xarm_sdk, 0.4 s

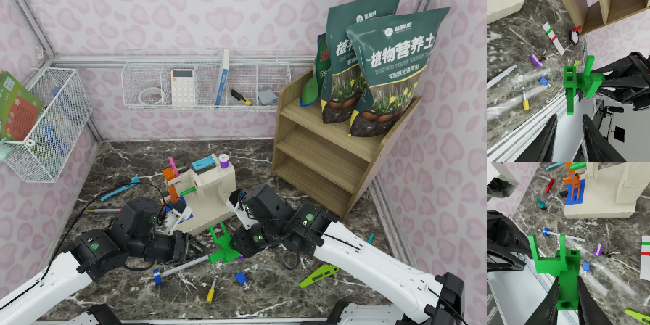R 173 -35 216, 19 58 -79, 57 -72 -40, 22. L 148 54 215, 9 -81 -58, -19 -59 79, 34. Camera -122 -55 879, 64 0 -77, -1 -100 -1
right.set_servo_cartesian([172.5, -34.6, 215.9, -153.4, -27.8, 25.1])
right.set_gripper_position(199)
left.set_servo_cartesian([147.7, 54.0, 215.0, 126.7, -11.9, -2.1])
left.set_gripper_position(307)

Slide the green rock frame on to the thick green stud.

right.set_servo_cartesian([174.7, -31.9, 217.6, -153.0, -28.4, 24.8])
right.set_gripper_position(0)
left.set_servo_cartesian([147.7, 54.0, 215.8, 126.7, -12.0, -2.1])
left.set_gripper_position(318)
